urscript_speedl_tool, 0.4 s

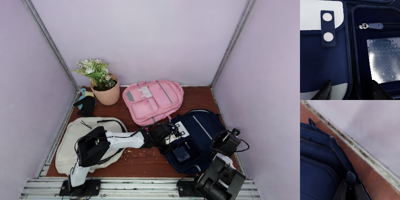R 439 818 354, 51 61 60, 73 5 -68, 10. L 105 826 337, 58 80 17, 33 -3 -94, 57. Camera 876, -1 77 64, 100 1 0

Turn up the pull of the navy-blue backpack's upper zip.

speedl(in_tool([-0.008, 0.000, -0.011, -0.06, 0.01, 0.04]), a=5) # right
rq_move(255) # right
speedl(in_tool([0.021, -0.055, -0.136, 0.15, -0.02, -0.17]), a=5) # left
rq_move(89) # left
